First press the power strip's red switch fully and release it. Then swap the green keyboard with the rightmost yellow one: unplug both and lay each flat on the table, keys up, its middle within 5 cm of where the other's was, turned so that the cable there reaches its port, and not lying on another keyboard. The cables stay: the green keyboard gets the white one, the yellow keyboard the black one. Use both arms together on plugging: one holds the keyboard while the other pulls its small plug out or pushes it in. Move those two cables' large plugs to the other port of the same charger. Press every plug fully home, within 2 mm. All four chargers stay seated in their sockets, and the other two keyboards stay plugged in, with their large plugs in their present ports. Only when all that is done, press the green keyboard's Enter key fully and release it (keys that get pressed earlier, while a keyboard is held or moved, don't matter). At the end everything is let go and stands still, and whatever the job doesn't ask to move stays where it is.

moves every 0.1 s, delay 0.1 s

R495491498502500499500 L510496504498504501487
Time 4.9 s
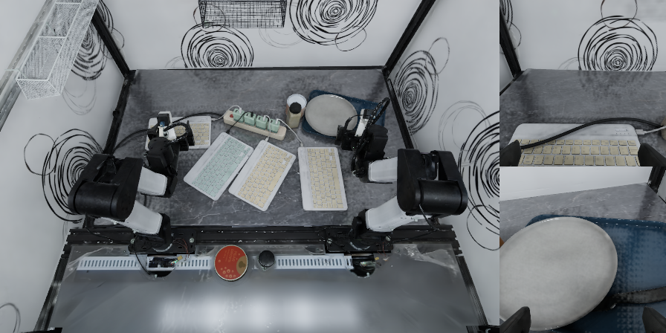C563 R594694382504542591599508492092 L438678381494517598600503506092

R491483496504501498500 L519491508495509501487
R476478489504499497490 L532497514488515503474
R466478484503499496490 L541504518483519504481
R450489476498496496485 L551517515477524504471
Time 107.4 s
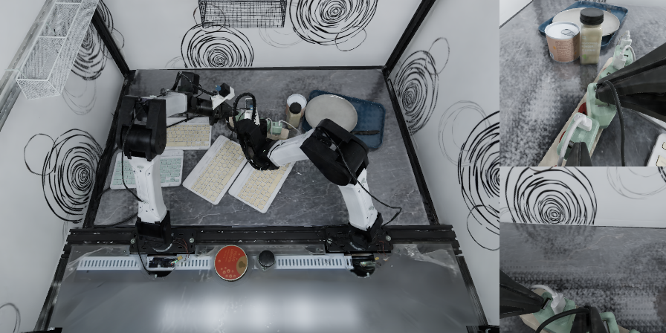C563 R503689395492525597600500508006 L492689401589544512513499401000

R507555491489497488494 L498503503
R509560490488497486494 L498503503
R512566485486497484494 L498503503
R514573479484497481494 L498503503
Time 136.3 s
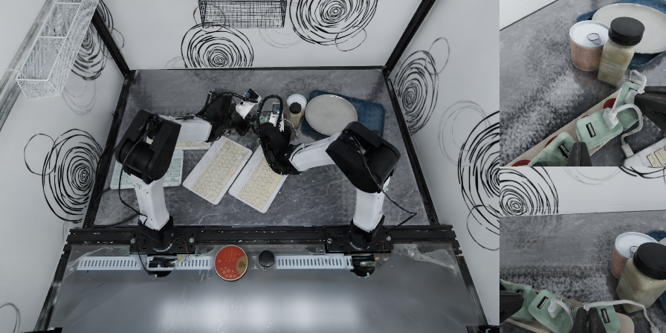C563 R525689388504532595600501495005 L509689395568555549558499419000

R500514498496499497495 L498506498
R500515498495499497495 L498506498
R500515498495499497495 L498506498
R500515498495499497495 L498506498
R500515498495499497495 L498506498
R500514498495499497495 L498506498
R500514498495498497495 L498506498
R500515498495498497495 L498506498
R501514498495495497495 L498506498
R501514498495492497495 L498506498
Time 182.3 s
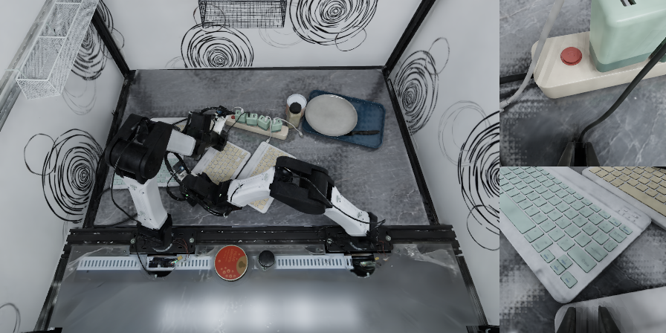C563 R448710338437557553565501576021 L479709391539570560585499447008

R511515503499502494500 L496507490496500502492
R511515503499502494500 L496507490496499502492
R511515503499502494500 L496507490496499502492
R511515503499502494500 L496507490496499502492
R511515503499502494500 L496507490496499502492
R511515503499502494500 L496507490496499502492
R511515503499502494500 L496507490496499502492
R511515503499502494500 L496507490496499502492
R511515503499502494500 L496507490496499502492
R511515503499502494500 L496507490496499502492
R511515503499502494500 L495506490496499502492
R511515503499502494500 L496506490496499502492
R511515503499502494500 L496505490496499502492
R511515503499502494500 L496505490496499502492
R511515503499502494500 L495504490496499502492
R511515503499502494500 L496504490496499502492
R511515503499502494500 L496504490496499502492
R511515503499502494500 L496503490496499502492
R511515503499502494500 L496503490496499502492
R511515503499502494500 L496503490496499502492
R511515503499502494500 L496503490496500502492
R511515503499502494500 L496503490496500501492
R511515503499502494500 L496503490496500502492
R511515503499502494500 L496503490496500502492
R511515503499502494500 L496503490497500501492
R511515503499502494500 L496503490497499501492
R511515503499502494500 L496503491497499501492
R511515503499502494500 L496503490497500501492
R511515503499502494500 L496503490497500501492
R511515503499502494500 L496503491497500501492
R511515503499502494500 L496503491496499501492
R511515503499502494500 L496503491497499501492
R511515503499502494500 L497503491498500501492
R511515503499502494500 L496503491499500500492
R511515503499502494500 L496503491
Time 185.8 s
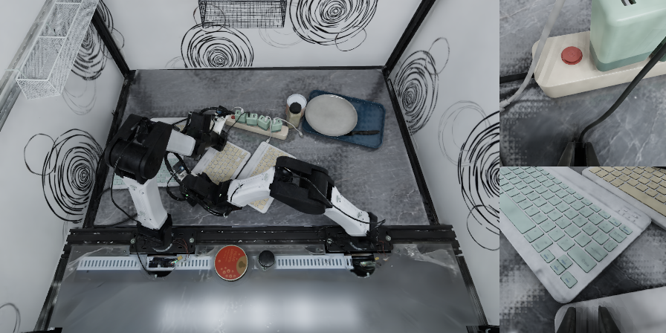C563 R448710338437557553565501576021 L479709391539569560585499447008

R511515503499502494500 L497503491500499499492
R511515503499502494500 L497503491
R511515503499502494500 L497503492500500499492
R512515504499502494500 L498503492500500499492
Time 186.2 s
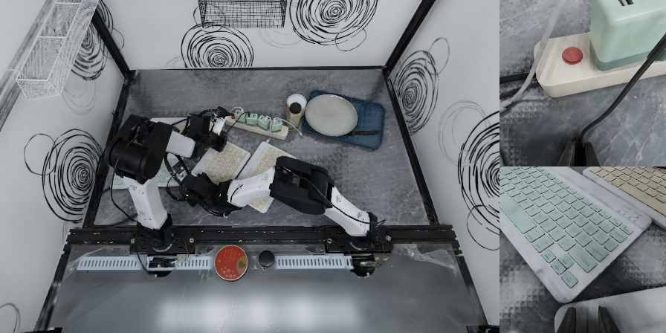C563 R448710337437557553565501576021 L479709391539568562585500447008

R512515504499502494500 L498503492
R512515504499502494500 L498503493
R512515504499502494500 L498504493
R512515504499502494500 L499504493
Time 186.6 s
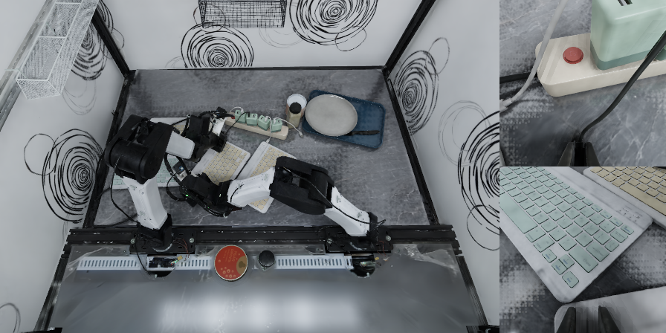C563 R448710337437557553564501576021 L478709391540567563585500447008

R512515504499502494500 L499504493
R512515504499502494500 L499504493
R512515504499502494500 L498504493
R512515504499502494500 L499504493
R512515504499502494500 L499504493
R512515504499502494500 L499504493
R512515504499502494500 L499504493
R512515504499502494500 L498504493
R512515504499502494500 L499504493
R512515504499502494500 L501502497500500499492
R512515504499502494500 L503501501501500499492
R512515504499502494500 L502502501
R512515504499502494500 L502503500
R512515504499502494500 L502503500
R512515504499502494500 L502503499
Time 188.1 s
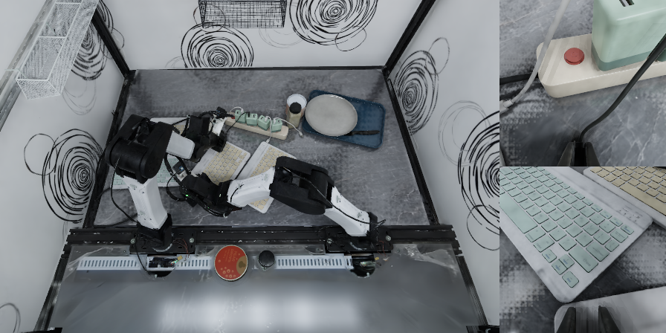C563 R448710337437557553564501576021 L478709391540566564585500447008

R512515504499502494500 L502503499
R512515504499502494500 L502503498
R512515504499502494500 L502503498
R512515504499502494500 L502503498
R512515504499502494500 L502503498
R512515504499502494500 L502503498
R512515504499502494500 L502503498
R512515504499502494500 L502503498
R512515504499502494500 L502503498
R512515504499502494500 L502503498
R512515504499502494500 L502503498
R512515504499502494500 L503501498
R512515504499502494500 L503499498
R512515504499502494500 L503499498
R512515504499502494500 L503499498
R512515504499502494500 L503500498
R512515504499502494500 L503499498
R512515504499502494500 L503499498
R512515504499502494500 L503499498
R512515504499502494500 L503500498
R512515504499502494500 L503500498
R512515504499502494500 L503500498
R512515504499502494500 L503500498
R512515504499502494500 L503500498
R512515504499502494500 L503500498
R512515504499502494500 L503499498
R512515504499502494500 L503497498
R512515504499502494500 L502495499
R512515504499502494500 L502496498
R512515504499502494500 L502497498
R512515504499502494500 L502497498
R512515504499502494500 L502497498
R512515504499502494500 L502497498
R512515504499502494500 L502497498
R512515504499502494500 L502497498
R512515504499502494500 L502497498
R512515504499502494500 L502497498
R512515504499502494500 L502497498
R512515504499502494500 L502497499
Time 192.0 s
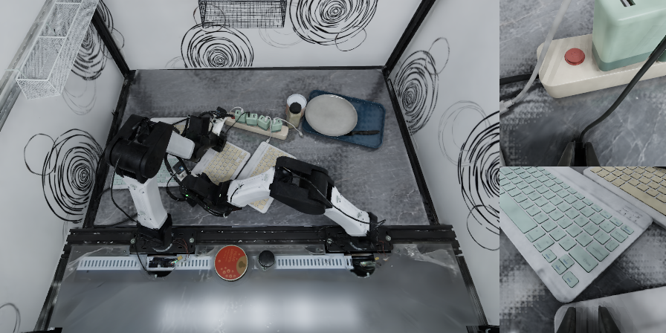C563 R448710337437557553564501576021 L478709391540566564585500447008

R512515504499502494500 L502498499
R512515504499502494500 L503498500
R512515504499502494500 L502498500
R512515504499502494500 L502498500
R512515504499502494500 L501498500
R512515504499502494500 L501498500
R512515504499502494500 L501498500
R512515504499502494500 L501498501
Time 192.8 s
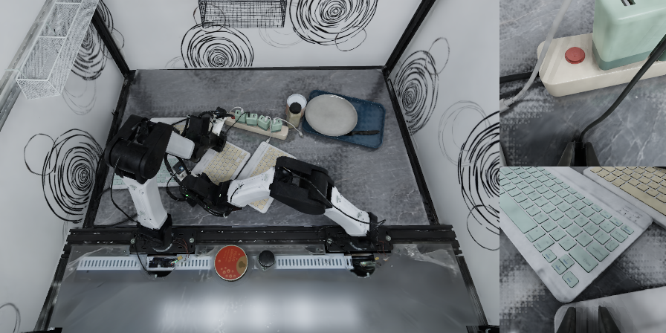C563 R448710337437557553564501576021 L478709391539566563585500447008

R512515504499502494500 L501498501
R512515504499502494500 L501498501
R512515504499502494500 L501498501
R512515504499502494500 L501498501
R512515504499502494500 L500498501
R512515504499502494500
R512515504499502494500 L501498500
R512515504499502494500 L502498500
R512515504499502494500 L502498500
R512515504499502494500 L502498500
R512515504499502494500 L502498500
R512515504499502494500 L502498500
R512515504499502494500
R512515504499502494500
R512515504499502494500
R512515504499502494500
R512515504499502494500
R512515504499502494500
R512515504499502494500
R512515504499502494500
R512515504499502494500
R512515504499502494500
R512515504499502494500
R506505500499501497500
R499494496500500499500
R498494495507500508500
R498494494515501516500
